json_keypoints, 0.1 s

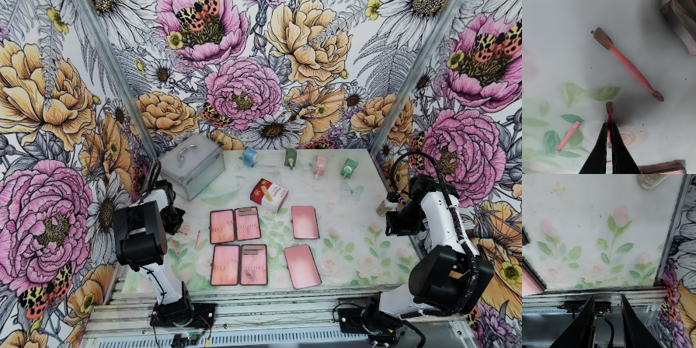R 243 -394 154, 0 0 -100, 1 -100 0, 33. L 295 403 13, 0 1 -100, 95 -31 0, 6. Camera -130 66 885, 64 0 -76, 3 -100 2
{"right": {"points": [243.1, -393.6, 273.8, 242.5, -367.2, 153.7, 242.7, -420.2, 153.8]}, "left": {"points": [294.1, 401.4, 133.1, 307.0, 399.1, 13.1, 282.4, 407.1, 13.1]}}

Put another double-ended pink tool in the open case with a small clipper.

{"right": {"points": [243.3, -393.5, 274.0, 242.7, -367.8, 154.0, 243.0, -419.6, 154.0]}, "left": {"points": [288.1, 390.8, 176.5, 295.8, 387.2, 56.4, 277.1, 394.3, 56.6]}}
